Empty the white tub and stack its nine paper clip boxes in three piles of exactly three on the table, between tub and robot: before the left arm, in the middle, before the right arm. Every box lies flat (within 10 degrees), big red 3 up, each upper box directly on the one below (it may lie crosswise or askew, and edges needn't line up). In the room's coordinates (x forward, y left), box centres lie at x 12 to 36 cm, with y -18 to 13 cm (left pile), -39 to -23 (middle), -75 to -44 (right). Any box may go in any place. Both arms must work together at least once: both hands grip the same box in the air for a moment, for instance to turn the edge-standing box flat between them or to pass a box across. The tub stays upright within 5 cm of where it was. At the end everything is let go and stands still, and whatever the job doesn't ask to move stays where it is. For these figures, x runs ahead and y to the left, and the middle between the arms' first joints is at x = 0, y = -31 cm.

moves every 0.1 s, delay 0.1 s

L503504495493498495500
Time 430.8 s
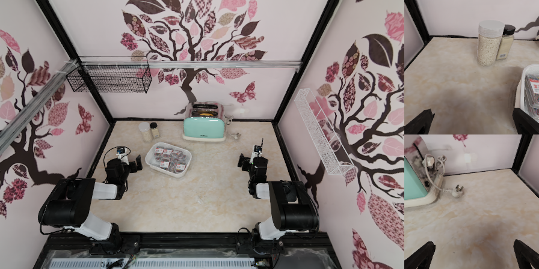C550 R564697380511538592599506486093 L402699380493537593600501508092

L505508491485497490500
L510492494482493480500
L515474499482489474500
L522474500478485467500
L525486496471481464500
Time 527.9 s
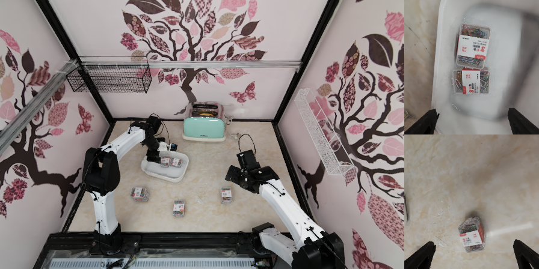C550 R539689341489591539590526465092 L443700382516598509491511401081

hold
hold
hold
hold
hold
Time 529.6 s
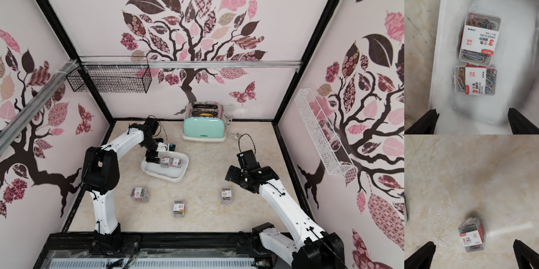C550 R539689341489591539590526465092 L440704384517598510494512401081

L500502499
hold
hold
hold
hold
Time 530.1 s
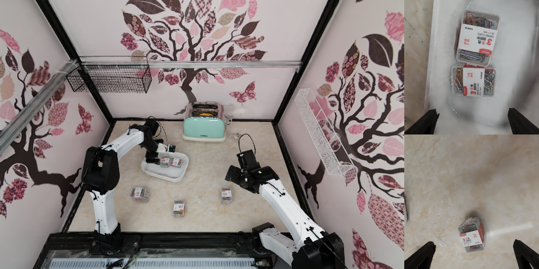C550 R539689341489591539590526465092 L440705384517598510493511401081

L500504502501500500500
L500509505502500500500
L500513504
L501516503
L500517503
L500517504
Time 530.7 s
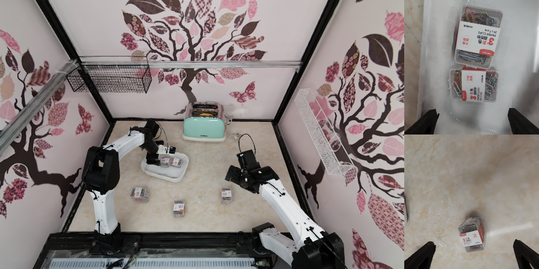C550 R539689341489591539590526465092 L440709384517598511493512401081

L500517505
L501517504
L500517503
L500517502
L502512500500499500500
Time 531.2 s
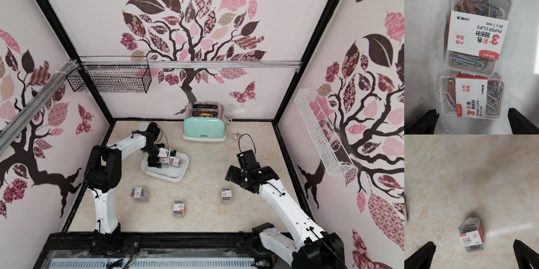C550 R539689341489591539590526465092 L440716384517598511493512401081

L504507499499499500500
L505503500
L506501500
L505500500
L504500501
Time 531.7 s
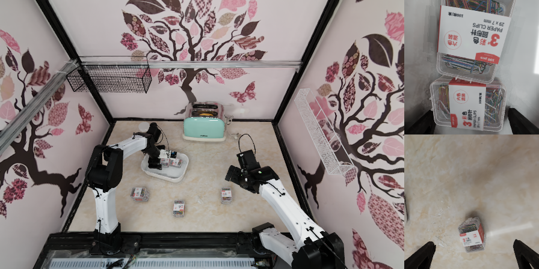C550 R539689341489591539590526465092 L441718383517598510493511401081

L502500502
L502500502
L502500502500499500469
L502499502500499500469
L502499502500499500482
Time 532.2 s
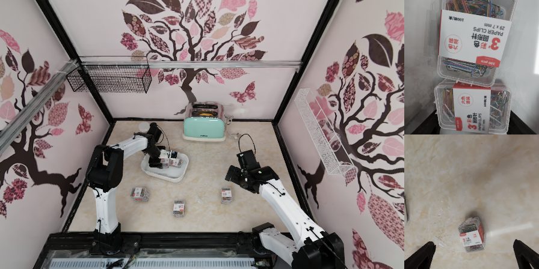C550 R539689341489591539590526465092 L441718383517598510493512401069

L502499502500499500482
L501499502500499500482
hold
hold
L499490495498500501490
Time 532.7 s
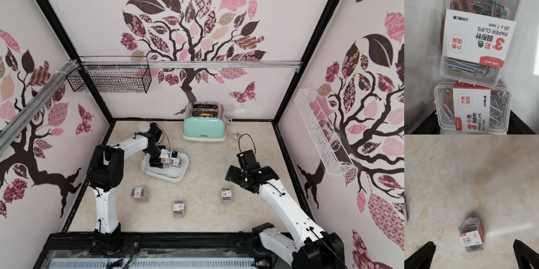C550 R539689341489591539590526465092 L442718384517598511494512401069

L497481490496500502490
L497466488495500502490
L496453487496500501490
L497440488
L498431487
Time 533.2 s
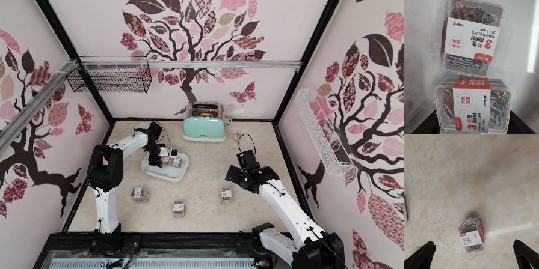C550 R539689341489591539590526465092 L441712382515599506494507400069

L505438481503498499490
L513450473506497499490
L519469449504495499490
L523483433502494500490
L523489419501492500490
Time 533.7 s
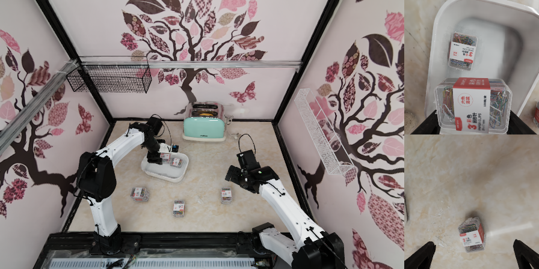C550 R539689341489591539590526465092 L447695372516598509495510401069

L524489416503491499490
L524489416504490498490
L523490419504490497490
L519493429503489497490
L516495437503488497490
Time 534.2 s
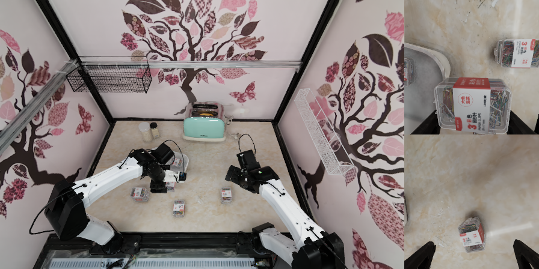C550 R539689341489591539590526465092 L457692334514599508497508400069

L510496456503493498490
L505497470503498498490
L500497487502499498490
L496498496502498499490
L495498500502498499490
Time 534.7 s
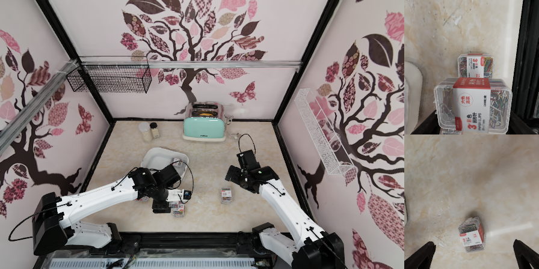C550 R539689341489591539590526465092 L462692318515598509498509400069

L495498501502498499490
L495498501
L495498501
L497498500
L499498500
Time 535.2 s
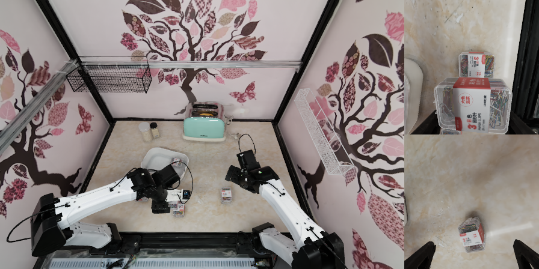C550 R539689341489591539590526465093 L461691317515598510499510401069

hold
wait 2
R492500506500501500500 L504500501
R484500512501503500500 L507500501501501499490
R464501523500502499500 L515506504502502498490
R450502532500503497500 L523511506502502496490
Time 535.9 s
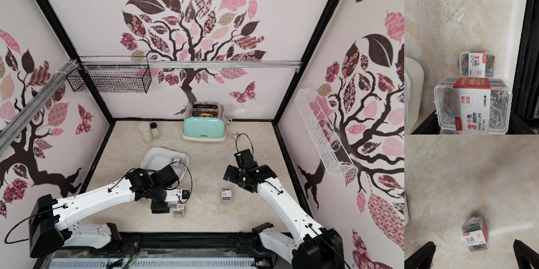C550 R536689342488592538590526466093 L461691318516598511500511401069

R436504541500502495500 L522522506502502497490
R430506544500502494500 L518531505501501497490
R426508546499502492495 L512532504
R424509546499501490495 L511529504
R427511543498500488495 L507523502500501499490
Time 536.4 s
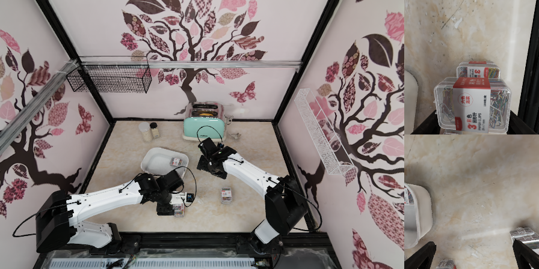C550 R505691358491594533594519471090 L465700318517598512498512401069

R433513538497499486500 L502519499499501501490
R445515533497499486500 L501513498
R454517528497499486500 L502508499
R467519522499500490500 L503504500
R474521519501500493500 L503504500
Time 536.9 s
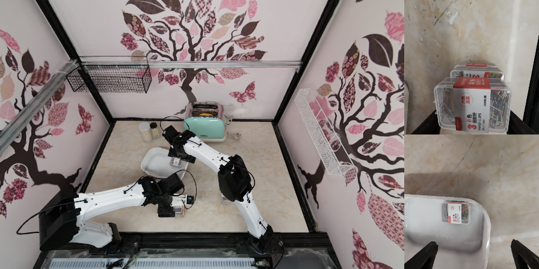C550 R472693378495594534596514476087 L465705318517598511498512401069

R491522508500501494500 L503504499
R500520504499501495500 L503504499
R506517500499502495500 L502503499
R506514500499502495500
R506514500499501495500 L501500500500500500514
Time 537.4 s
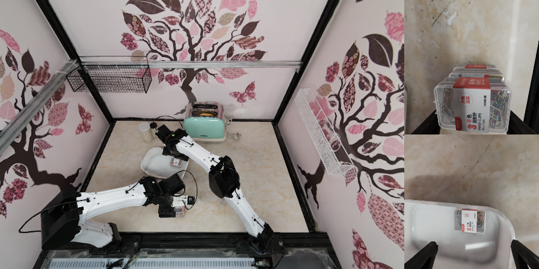C550 R467696381495594535596514477087 L465706318516598511498511401069

R506514500499501495500 L501500500500500500514
R506514500499501495500 L501500500500500500512
R506514500499501495500
R506514500499501495500
R505512499499501496500
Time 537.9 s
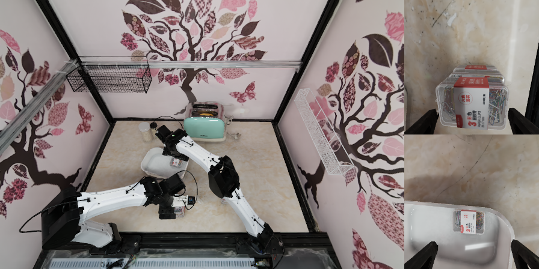C550 R467697381497594535596512477087 L466707318516598511498512401081

R503507499 L495492497498500502500
R502503499 L490485494497500504500
L490471494497500504500
L492460495498500503500
L493460501500498500500
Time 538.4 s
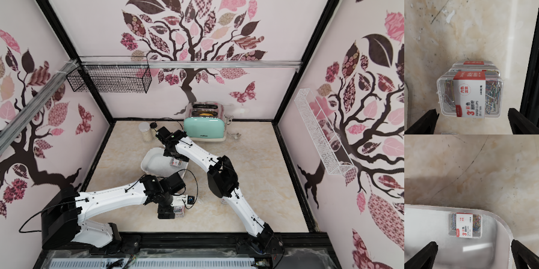C550 R468699382499594535597510476087 L465703317513599509497510401081

L492466505501495497500
L472478513502486497500
L454483522503477496500
L433484531505468495506
L420485533506464495506
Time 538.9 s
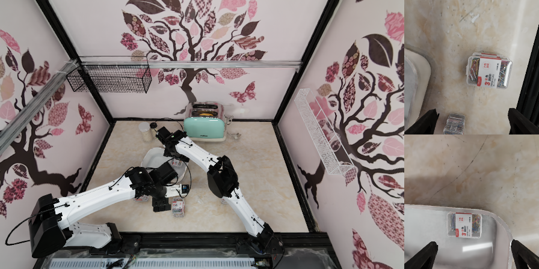C550 R468700381500594535597509476087 L458691324518597516513513402083

L415486534507462495509
L415486534508462496506
L422487532509465497500
L430488531509468498500
L451492521507478499500
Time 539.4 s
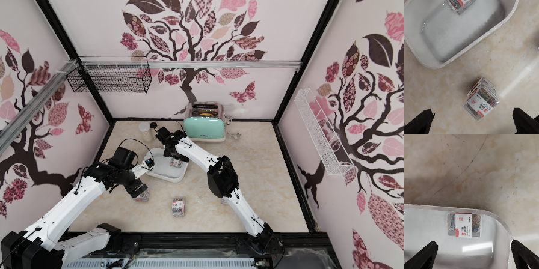C550 R468700381500594535597509476087 L424685340510593535566520427092

L467494515505486499500
L485495508503494500500
L494496505503499500500
L498496504
L498495504
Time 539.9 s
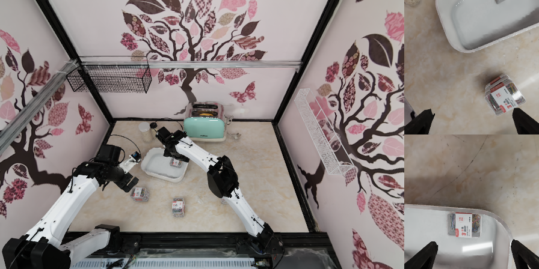C550 R468700381500594535597509476087 L414684344504592538577521440092

L498495504
L498495504
L499496503
L500496502
L501496501
L501497501
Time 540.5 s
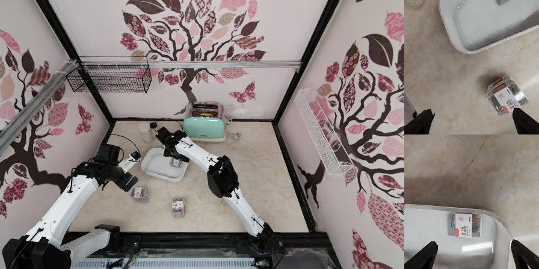C550 R468700381500594535597509476087 L413684345504592540577523440092

hold
hold
hold
R496500500499500500500
R492501500498499499500
R480503509502499504500
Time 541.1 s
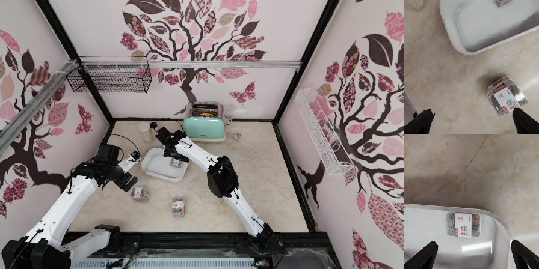C550 R468700381500594534597509476087 L413683345505591541577523440092

R472505515506499509500
R481516510503499505500
R488524506500500502500
R491530506499500501500
R490530508501500503500
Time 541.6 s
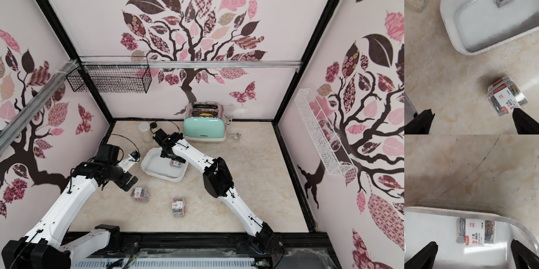C550 R463706383498594535597510477087 L413683345505591541577523440092

R491522507502500504500
R493517506502500504500
R495511504502500503500
R497510502501500502500
R498505502
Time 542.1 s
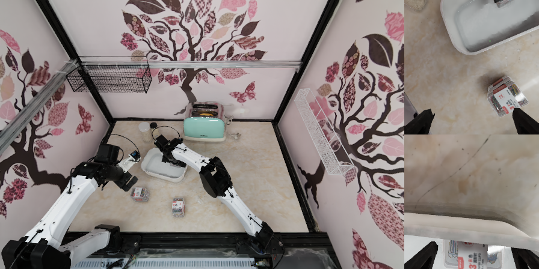C550 R463717383499594533597509477087 L413683345505591541577523440092

R497499503
R497496503
R497496503
R497496503
R497495503
R497495503
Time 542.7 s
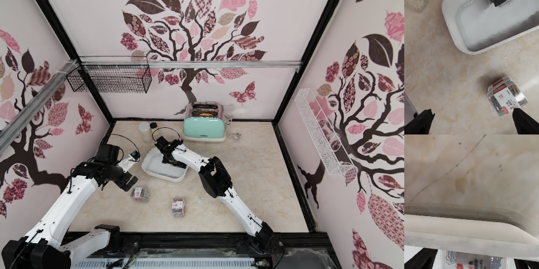C550 R463719383500594533597509477087 L413683345505591541577523440092

R498495503
R498496502501500502464
R499496502501500501464
R499496501500500501481
R499496501500500501482
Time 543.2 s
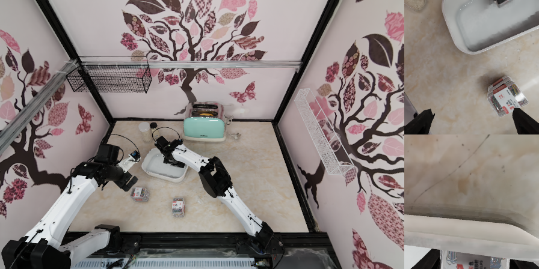C550 R462719383499594534597510477069 L413683345505591541577523440092

R499496501500500501482
R499496500500500501482
R499496500
R499496500
R503488496499500499490
R507480493497500497490
R506458496500500499490
R503441500503500502490
R502432501507498505490
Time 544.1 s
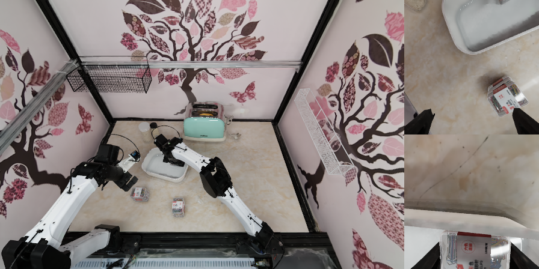C550 R462713383498595532597509477069 L413683345505591541577523440092

R502425501509495507490
R518438487501486498490
R533458474492477488490
R543481467486467481490
R548493467483460480490
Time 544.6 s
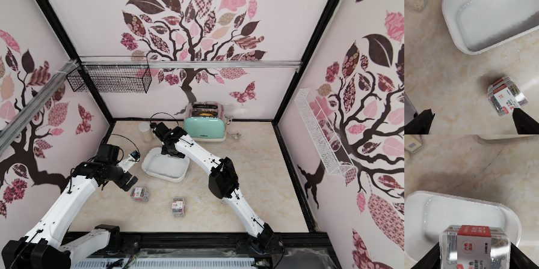C550 R465690379492594534599512491069 L413683345505591541577523440092

R550493469487455487490
R549489470492450494490
R556488462493446499490
R557486460494443504490
R558492458495440507490
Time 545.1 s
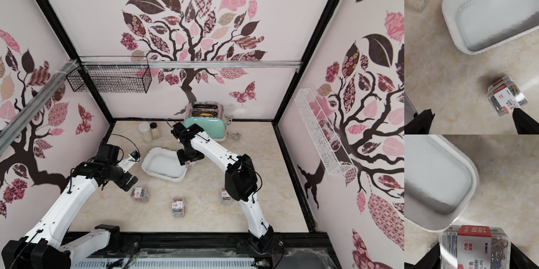C550 R487688364494599512591501541069 L413683345505591541577523440092

R559498457496439509490
R558503456498440512490
R556504455499441515490
R552505457502444516490
R547506459504447517490
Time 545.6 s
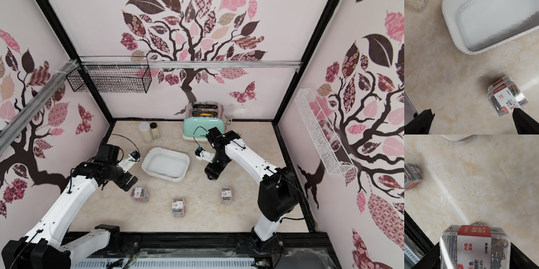C550 R514687347480598497548513587069 L413683345505591541577523440092

R539507463505453516490
R533507465504458515490
R523506473502471511490
R516507477499483507490
R506505483497491504490
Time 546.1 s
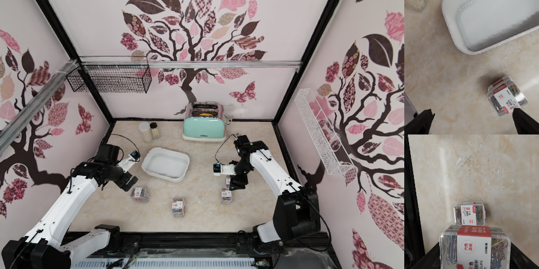C550 R531689337469595493505509599069 L413683345505591541577523440092

R501504486496495503490
R499502488495496503490
R499502488495498502490
R499502489495498502490
R500502489495499502490
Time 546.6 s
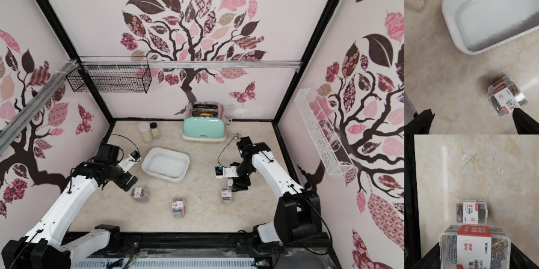C550 R532689336468594493499508600069 L413683345505591541577523440092

R500502490495499502490
R500502492496500501490
R500501495
R500501498
hold
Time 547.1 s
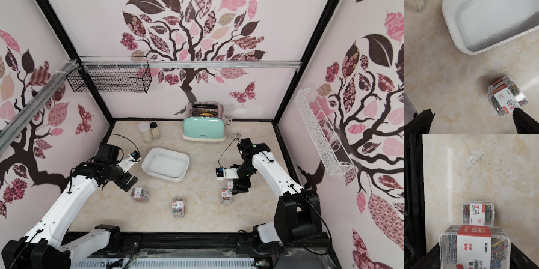C550 R532690333466593488498512599069 L413683345505591541577523440092

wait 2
R497501501
R494501502500502500490
R488508506502503500490
R483515510504503501490
R483526511505502501490
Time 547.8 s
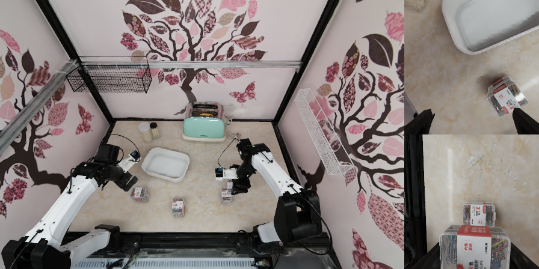C550 R531691333466593488499512599069 L413683345505591541577523440092

R486533512506502502490
R491534513505502501490
R493533513505501501490
R495525509503501501490
R498520502500501500490
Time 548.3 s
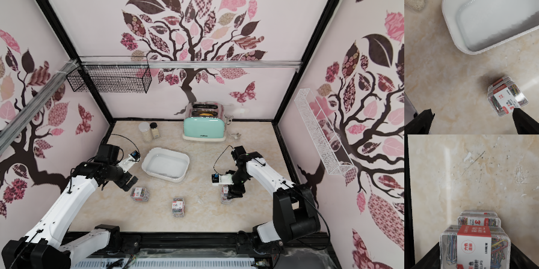C550 R528703332466593489500511599069 L413683345505591541577523440092

R498512502
R497507504
R497504505
R497503505
R497503504
